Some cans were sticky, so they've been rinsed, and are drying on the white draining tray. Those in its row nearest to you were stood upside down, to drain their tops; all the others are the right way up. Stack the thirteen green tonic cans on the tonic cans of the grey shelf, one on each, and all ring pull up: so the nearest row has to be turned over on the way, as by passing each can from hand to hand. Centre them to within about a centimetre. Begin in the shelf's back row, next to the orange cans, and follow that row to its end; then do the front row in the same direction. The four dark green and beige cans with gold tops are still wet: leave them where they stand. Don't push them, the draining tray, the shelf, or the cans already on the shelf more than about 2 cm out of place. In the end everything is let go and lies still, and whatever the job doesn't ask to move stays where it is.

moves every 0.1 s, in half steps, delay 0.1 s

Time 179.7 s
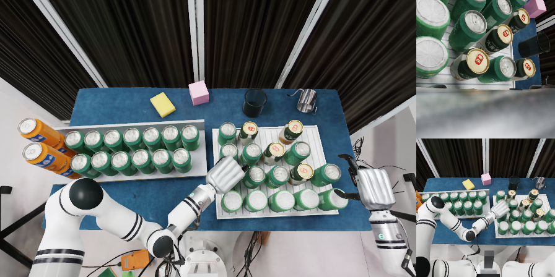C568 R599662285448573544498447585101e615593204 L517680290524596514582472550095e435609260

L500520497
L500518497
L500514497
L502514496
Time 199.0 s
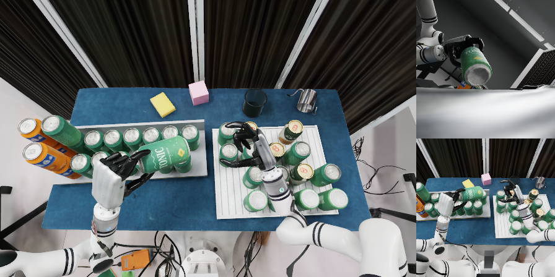C568 R513631296403476489507436577085e593623235 L461623285586518547503405530062e389622223

R533530487508502464500 L439520532481494527490
R526530485510502464500 L439522532479494529490
R522530483510502464500 L437522533481494527490
R521530481509502463500 L438522535481492527490
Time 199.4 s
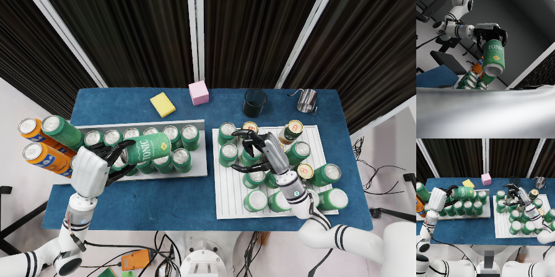C568 R518637293401503490491431572085e599615233 L449627291580540546520412543062e382605221

R522530483509502463500 L440520536480492530490
R519530483510500464500 L443518534480494530490
R518532481510500464500 L441518535480492530490
R518532481510500464500 L438518535481490527490
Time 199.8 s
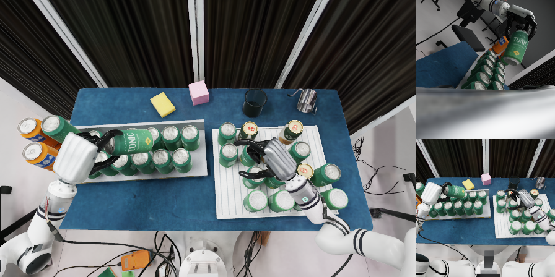C568 R522643290405530493473430566085e603607231 L438631298567562542534425556062e380588220

R520532480510500464500 L438516535481490527490
R520532480510500464500 L438516535480490530490
R518532481509500465500 L441514535480492530490
R518532481509500465500 L440514534482490529490
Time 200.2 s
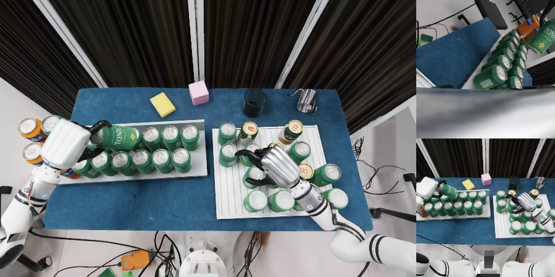C568 R526650286416554496455434561085e606600229 L427635304551579534545442568062e383574220

R520532480510500464500 L436514534482488529490
R520532480510500464500 L436516534481488527490
R519532478510500464500 L437514536482488529490
R519532478509498465500 L439514532484488528490
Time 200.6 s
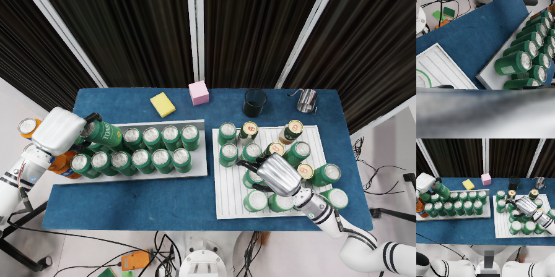C568 R529657282433575502439443555085e607594227 L415639311531592525549462578062e387564221

R520532480507498467500 L442512530485490527490
R519530483510498467500 L445514527486490524490
R517528482508500471500 L451514525487490520490
R511518489502500483500 L468508514493492510490
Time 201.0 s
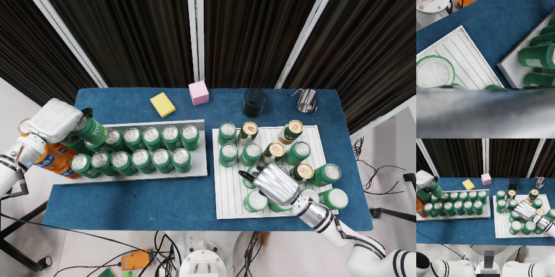C568 R533663278453588508426456550085e608590225 L406643315514598516550479584062e390560222

R513516490503500485500 L473508514496494508490
R514516492507500480500 L471512512496494511490
R510516490502500483500 L473512511496494508490
R510512493502500486500 L480512507
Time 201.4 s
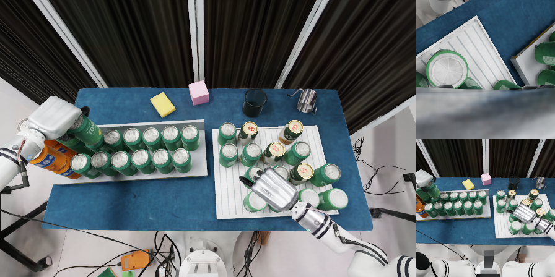C568 R535666276463593510421463549085e609588224 L402645317508599513549485586062e391560224

R510512493503500488500 L482512506500498503490
R510512493501500489500 L485512504
R508510494501500492500 L487508503
R508508494501500492500 L487510503
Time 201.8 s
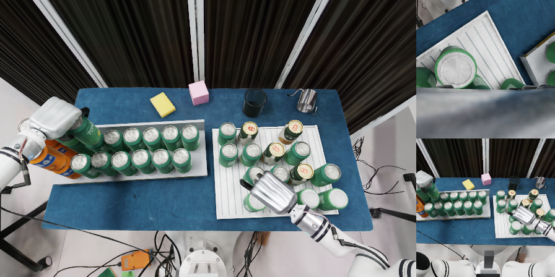C568 R536668275471595512418469547085e609588223 L401648317508599512549486586062e391562225

R508508494503498490500 L487512503
R506508495501500492500 L488512501
R505504496 L490506503
R503502500 L491500505
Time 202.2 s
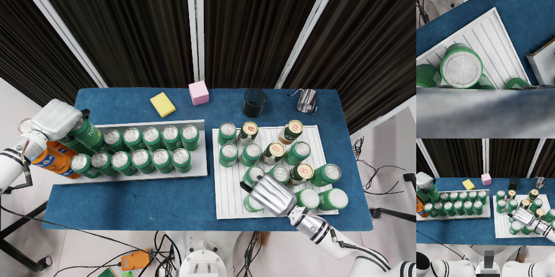C568 R537669274476596513416472547085e609587223 L400650317507599512549486586062e390563225

L491498505
L492498503
L492498503
L492498503
L494498502
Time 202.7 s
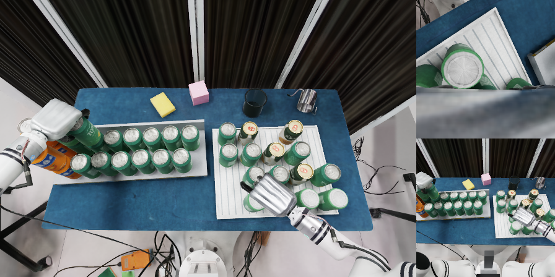C568 R537670274476596513416473547085e609587223 L400650318507599512549486586062e390563226

L496500501
hold
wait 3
R508502484 L500500500498498501528
R517506469 L500500500498498501528
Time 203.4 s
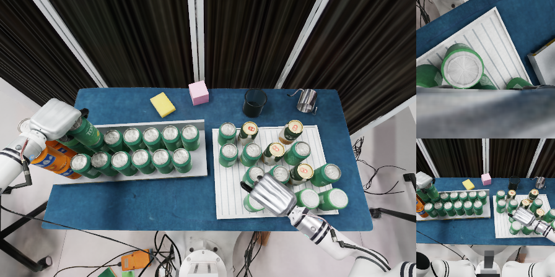C568 R538670274476596513416472547085e610588222 L399650318506599512548486587062e390563226

R517522467 L504498499499500498516
R513536475 L502504496499500498505
R505542484 L500504497
R500542493 L499504498
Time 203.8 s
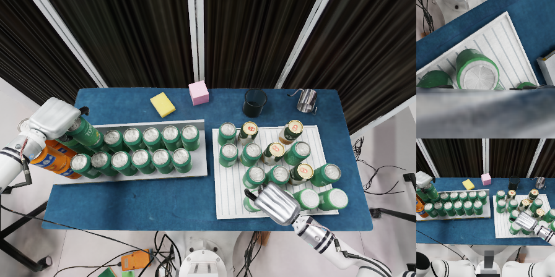C568 R541676269476596513416473547085e611592220 L399649318507599513548485587075e390562225

R498538497 L500486497
R498534497 L502466499
R498528497 L500456500
R498520497 L500464500
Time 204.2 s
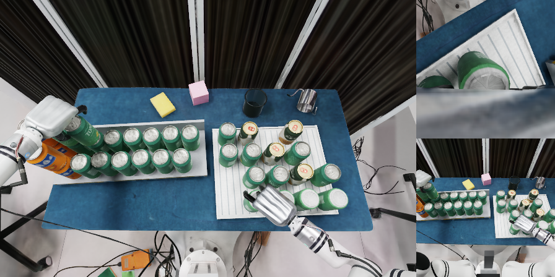C568 R541683269476596513416473547085e610598220 L399644318508599512547486587075e391560224

R498516497 L500472500
R498508497 L501484502
R496506495 L501486502
R496506495 L500484500
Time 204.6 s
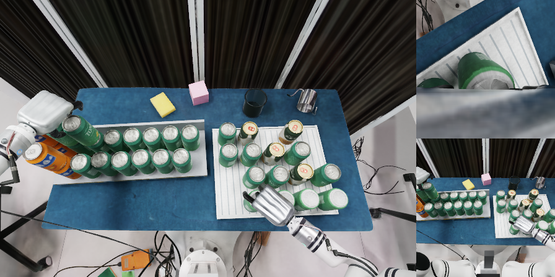C568 R541685269476596513416473547085e610601221 L399640318508599512547486587075e393556222

R498506497 L500482500
R499506496 L500484500
R498506497 L500486500
R498508497 L500486500
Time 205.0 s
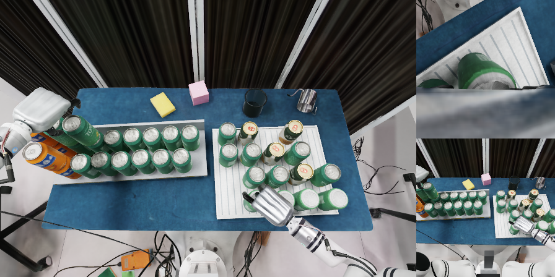C568 R541686269476596513416473547085e610602221 L399637318508599512547486587075e394555221

R498504497 L500490500
R498502497 L500496500
R498500497
R498500497
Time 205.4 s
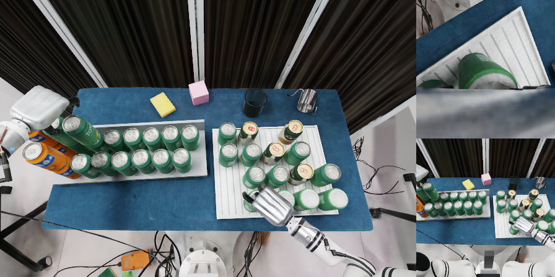C568 R541686269476596513416473547085e610602221 L399636318507599512547486587075e394554220

R498500497
R498500497
R498500497
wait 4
R500500500500498500460 L500500500500500500516
R500500500502498499460 L500500500500500500516
R503500500502500499460 L500500500500500500509
R503500500500500500460
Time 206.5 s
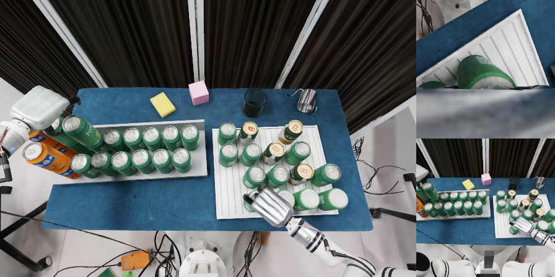C568 R540686268476596513416473546065e610603221 L399636318507599512547486587089e394554220

R501500502500500500460
R500500500500500500460
hold
R500480500 L508500494502502493500
R500460500 L519498488505502484500
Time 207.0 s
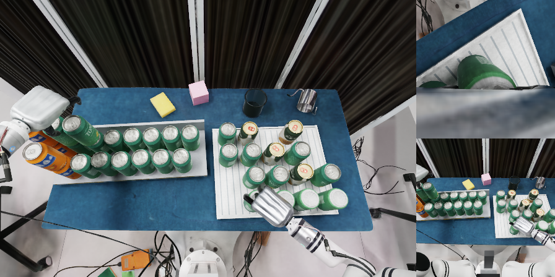C568 R541686268477596512416474547065e610600220 L400635318509599513548484586089e394554220

R498436504 L528500481507502477500
R498424504 L535500480509502473500
R499434506 L528500484507500477500
R494436502501500504490 L529498482508500474500
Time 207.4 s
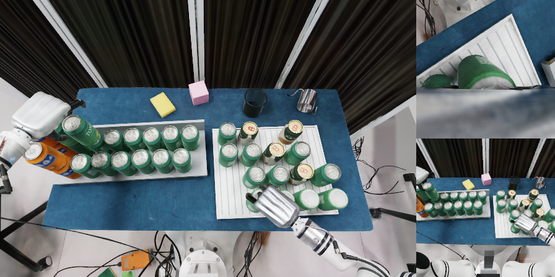C568 R541673268476596512416473546065e611590220 L406635314524595518546472584089e391557219

R489430499499502508490 L538496481510502470500
R490446500500500507490 L527500486507502477500
R485452507499502516490 L528500484508502474500
R475448507497502525490 L539498478510502467500
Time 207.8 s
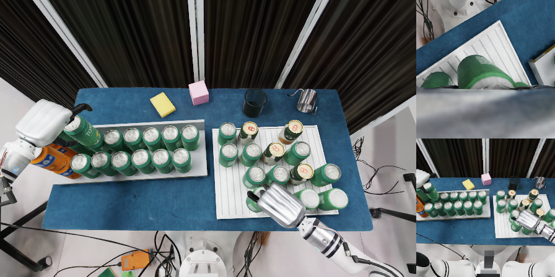C568 R539664267471595510418470549065e610582219 L412634310541588523541459581089e388562219

R465444514498502534490 L546502475510504464500
R465450520500502536490 L546502475512504463500
R466456521498502537490 L546502475512504463500
R463458521497500538490 L544502476510504464500
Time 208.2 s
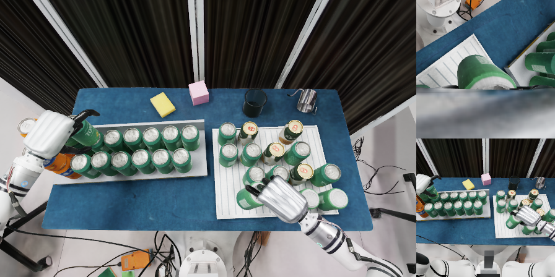C568 R533655270448585507429453552065e610584220 L422635305563573528531443576089e383572219

R464462522498500537490 L543500477510504467500
R466464524498502537490 L540500477510502467500
R466466524498502540490 L539502478510502467500
R466466524496502541490 L539502478508504468500
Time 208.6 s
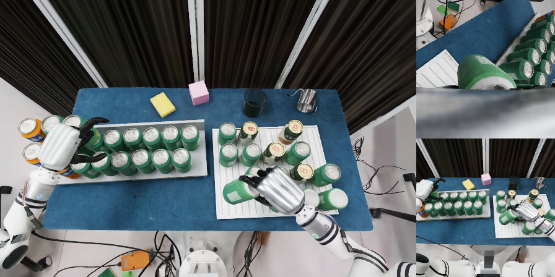C568 R526649274428569504444438555065e609593223 L431635300578554531519432571089e380586220

R467466526495502539490 L539502478508504468500
R467466526497500538490 L540500477508504468500
R467466523498500540490 L539502475508504468500
R467468523498502540490 L539500475508504468500
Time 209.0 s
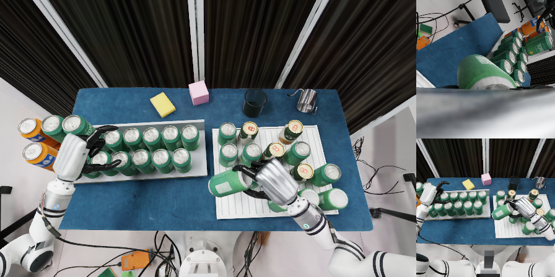C568 R520644279412548502462428558065e607604226 L439635295589534530505425566089e380600220

R467468523498502540490 L540502477507504470500
R467466523495502539490 L542502475507504470500
R467466523495502539490 L543502474507504470500
R466468521496502541490 L544500476507504470500
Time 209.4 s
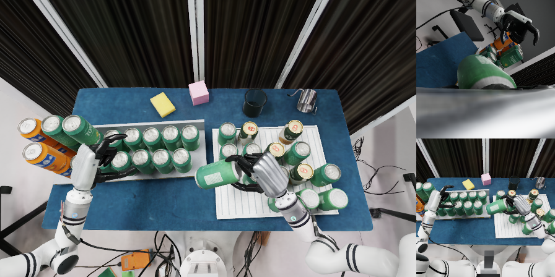C568 R513640283403523502483423562065e601617229 L448635290595512528491423563089e384615220

R463470521496502541490 L549500475507504470500
R462470519497502538490 L552500475505504471500
R464472515497502532490 L554500478503504475500
R467476513498500530490 L553498484504502479500
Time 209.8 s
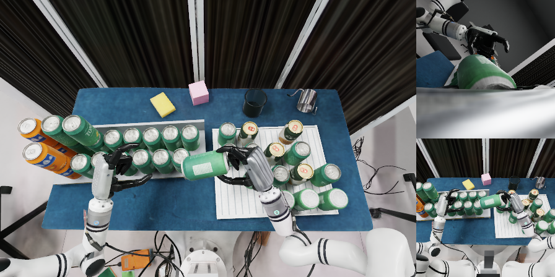C568 R505636287400499502503424565065e592628231 L459635285597492525478423560089e391628220

R470480508498500524490 L551496491505502484500
R475484504499502516490 L546496495503502488500
R486488501500502510490 L526498498501500494500
R490490500500502507490 L523498500
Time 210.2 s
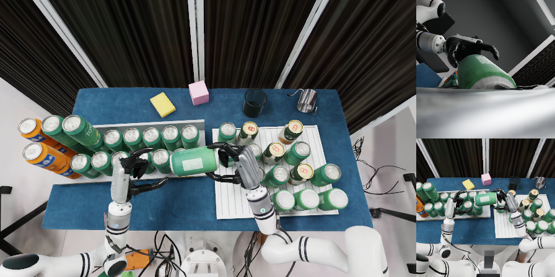C568 R500634288401488502511426566065e586634232 L468634284596484524473424559090e398636221

R490492500 L524498502
R490490500 L523498500499502496500
R493492500 L518498504
R492492499 L516500505
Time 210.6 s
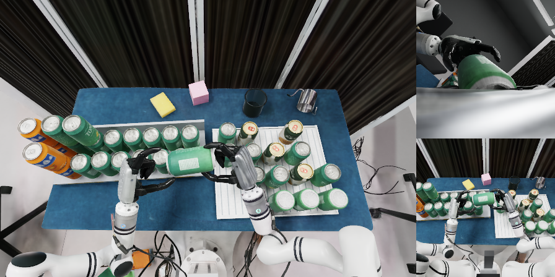C568 R498634288401487503512426566065e584636232 L472634284596483523472424559090e400638222

R492494499 L514502505
R494492499 L509502505
R497494500 L509502505
R496494498 L512502506
